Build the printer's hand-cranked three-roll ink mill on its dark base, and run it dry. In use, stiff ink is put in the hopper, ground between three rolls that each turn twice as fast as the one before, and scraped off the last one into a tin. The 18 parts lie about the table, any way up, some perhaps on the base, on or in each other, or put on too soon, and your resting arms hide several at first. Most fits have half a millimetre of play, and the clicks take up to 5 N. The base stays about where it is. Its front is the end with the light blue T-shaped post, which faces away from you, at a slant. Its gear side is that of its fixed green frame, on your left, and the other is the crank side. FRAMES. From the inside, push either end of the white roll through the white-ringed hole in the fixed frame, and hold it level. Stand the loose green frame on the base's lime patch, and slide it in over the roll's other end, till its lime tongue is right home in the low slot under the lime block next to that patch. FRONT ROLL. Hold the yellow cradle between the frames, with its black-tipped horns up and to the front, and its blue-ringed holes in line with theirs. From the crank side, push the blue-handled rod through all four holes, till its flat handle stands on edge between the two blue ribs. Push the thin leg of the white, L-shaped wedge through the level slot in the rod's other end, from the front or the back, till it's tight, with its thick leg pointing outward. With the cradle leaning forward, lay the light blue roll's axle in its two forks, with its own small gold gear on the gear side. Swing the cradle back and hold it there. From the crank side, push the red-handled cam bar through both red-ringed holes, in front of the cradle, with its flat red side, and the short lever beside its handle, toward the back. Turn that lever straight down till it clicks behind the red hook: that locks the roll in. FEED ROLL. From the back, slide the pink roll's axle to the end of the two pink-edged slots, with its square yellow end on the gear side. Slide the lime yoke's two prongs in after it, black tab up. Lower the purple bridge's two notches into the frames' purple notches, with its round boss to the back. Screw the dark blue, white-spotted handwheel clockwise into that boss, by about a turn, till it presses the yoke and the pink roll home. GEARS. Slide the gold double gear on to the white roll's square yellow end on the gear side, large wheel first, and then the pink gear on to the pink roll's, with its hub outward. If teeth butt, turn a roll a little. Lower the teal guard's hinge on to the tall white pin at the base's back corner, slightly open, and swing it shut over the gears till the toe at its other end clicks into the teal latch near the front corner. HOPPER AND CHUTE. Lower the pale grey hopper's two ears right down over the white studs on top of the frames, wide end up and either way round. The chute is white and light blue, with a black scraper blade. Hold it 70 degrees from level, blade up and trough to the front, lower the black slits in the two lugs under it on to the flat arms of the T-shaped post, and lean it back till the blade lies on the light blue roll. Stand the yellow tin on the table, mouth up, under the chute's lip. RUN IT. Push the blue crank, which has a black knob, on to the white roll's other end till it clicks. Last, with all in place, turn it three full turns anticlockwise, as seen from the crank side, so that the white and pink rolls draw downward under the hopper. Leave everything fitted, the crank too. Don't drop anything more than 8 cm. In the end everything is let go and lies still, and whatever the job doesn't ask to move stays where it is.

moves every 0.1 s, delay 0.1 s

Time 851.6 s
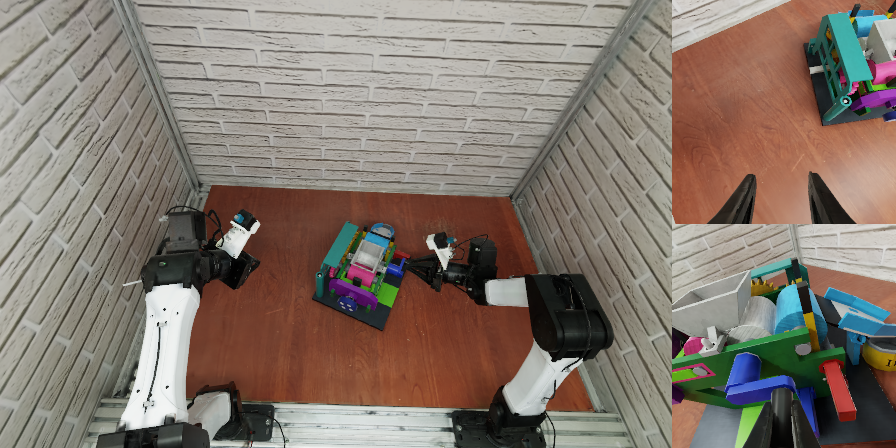C552 R552699370409525534540528587014 L454665350537573557584500445038

R498493503503499500500
R498493503503499500500
R498494503504499500500
R498494503504499500500
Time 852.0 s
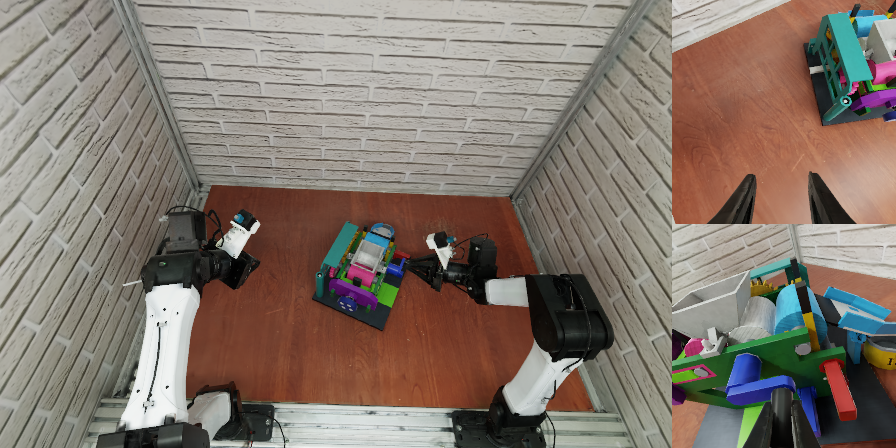C552 R552699370409526533540529587014 L454665350537573557584500445038

R498494503505499500500
R497487499504498500500
R496480495504498501500
R493478488503497501500
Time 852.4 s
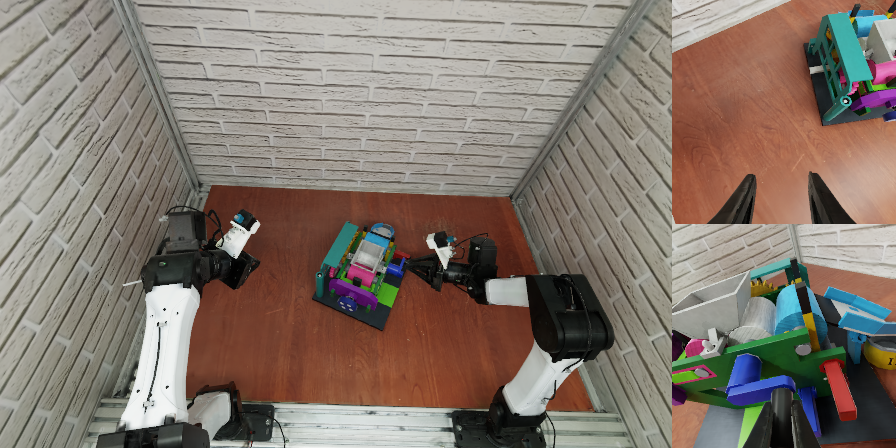C552 R552698370409526533540529587014 L454665350537573557584500445038

R491480482501497501500
R490486477
R488490474
R488496472
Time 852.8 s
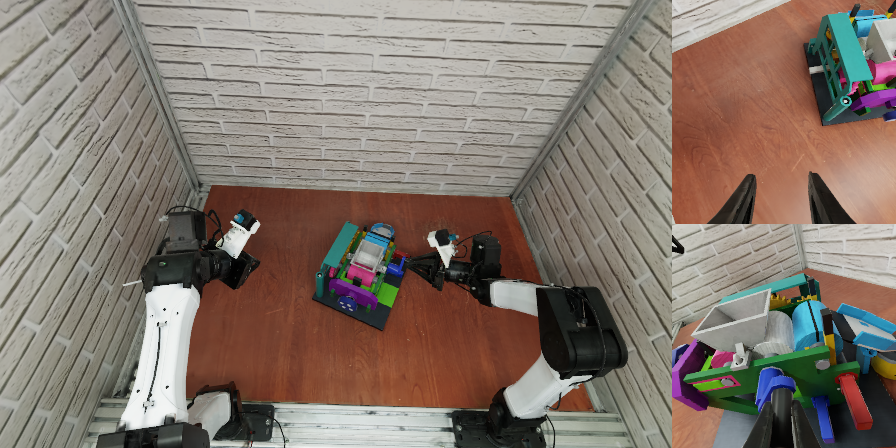C552 R550692366409525533539528587014 L454665350537573557584500445038

R488501472499499500500
R489508473
R490514474498499500500
R491520476
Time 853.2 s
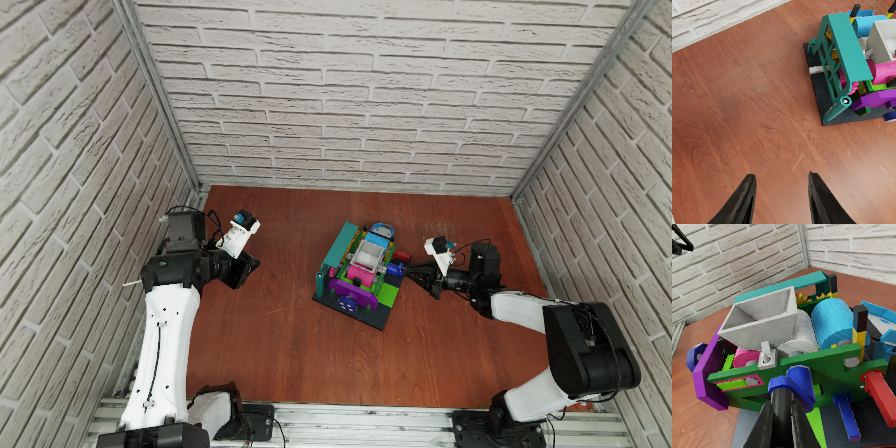C552 R547691360410526534541528587014 L454665350537573557584500445038

R492525477497499500500
R494529480497500499500
R496533483497500499500
R499535492498500499500
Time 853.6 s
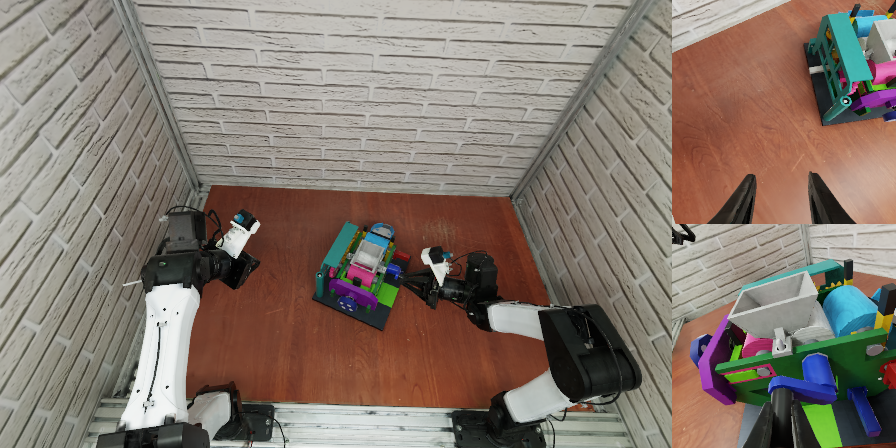C552 R545695356410526535541527587014 L454665350537573557584500445038

R501537498499500499500
R504534507500501499500
R506528514503502499500
R509521519504502499500
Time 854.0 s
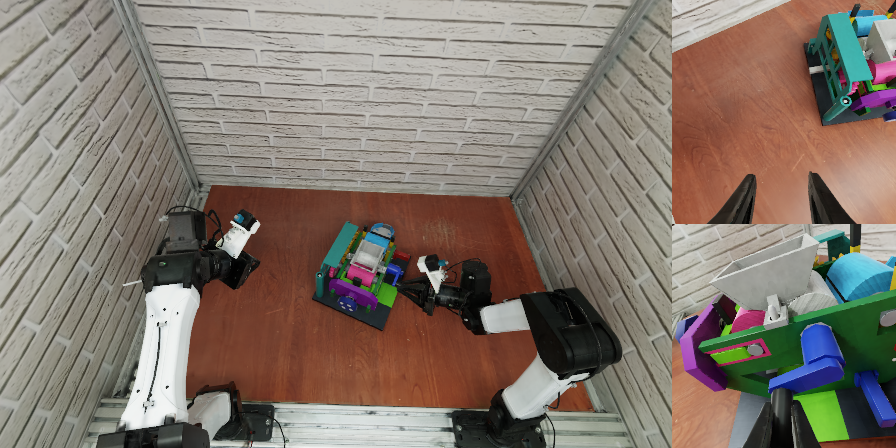C552 R545704355409526533540529587014 L454665350537573557584500445038

R511517522504502499500
R511510524505501499500
R512506525506501499500
R511498525506500500500
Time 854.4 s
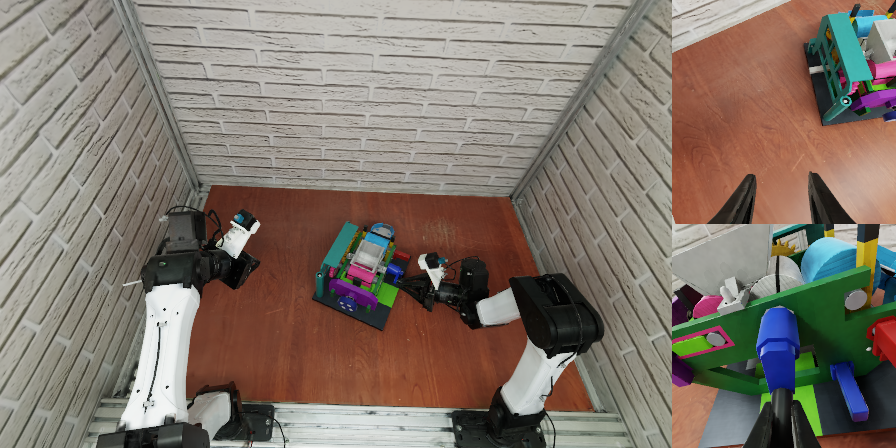C552 R548708361410526535542529586014 L454665350537573557584500445038

R510493523506499500500
R508488519505498500500
R505487514504496501500
R503486509501497500500
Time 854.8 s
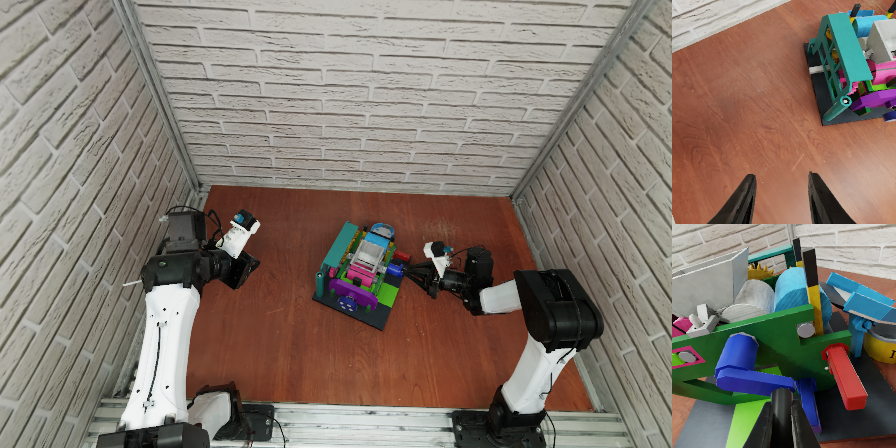C552 R551704369410524536542524588014 L454665350537573557584500445038

R502482508501498500500
R501478503500498500500
R499475500500498500500
R496477492500498500500
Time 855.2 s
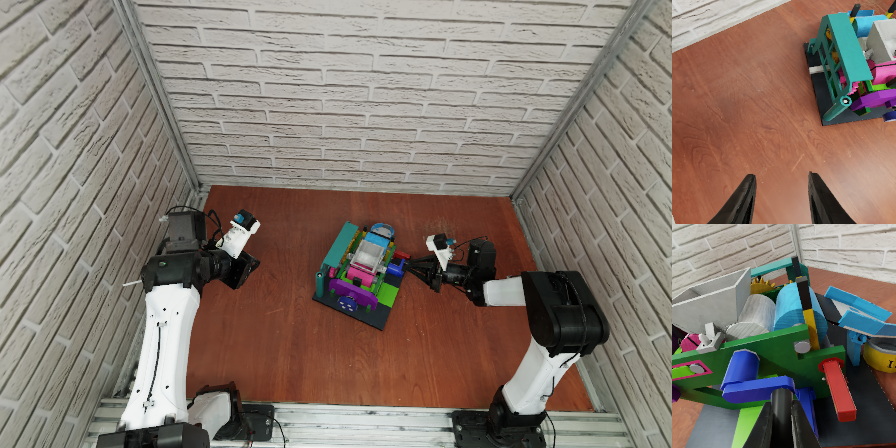C552 R552700370409524533539527588014 L454665350537573557584500445038

R494480487499498500500
R492484482
R491488478498499500500
R490493475
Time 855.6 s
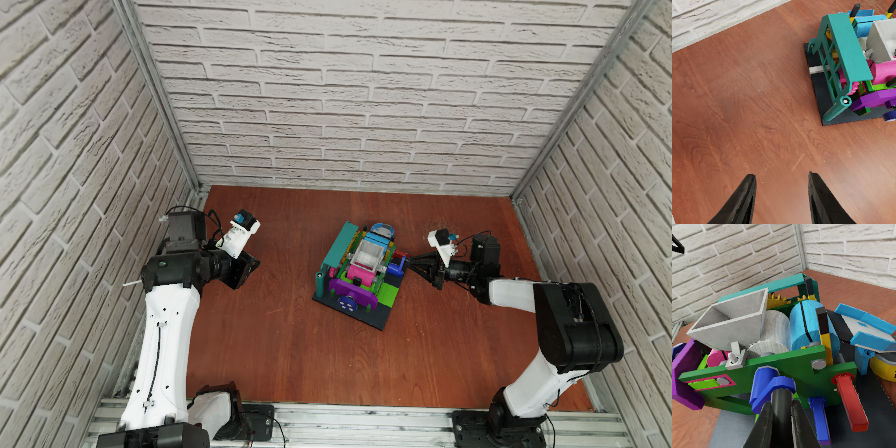C552 R550693367409524532538528588014 L454665350537573557584500445038

R489496474
R492500480
R493504482499499500500
R493506482
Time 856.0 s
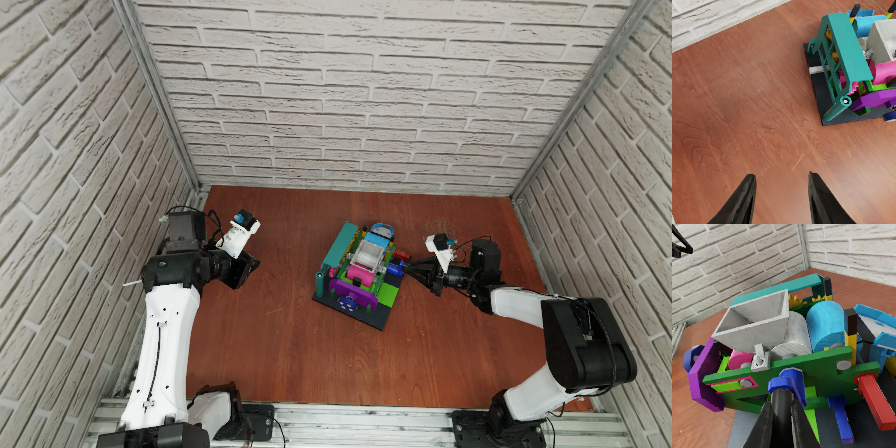C552 R548691362409525533540528587014 L454665350537573557584500445038

R493508480
R493508481
R494510484
R494512486500499500500
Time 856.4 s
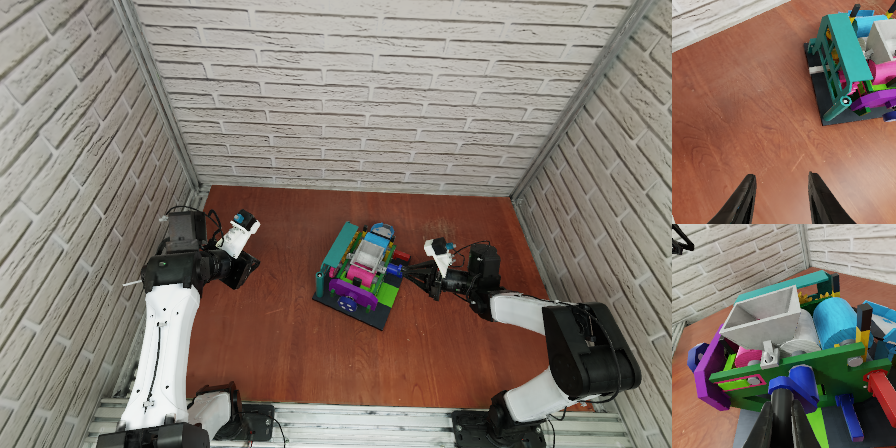C552 R547691360410526534541528587014 L454665350537573557584500445038

R493514486
R493515486
R493514487
R494513489
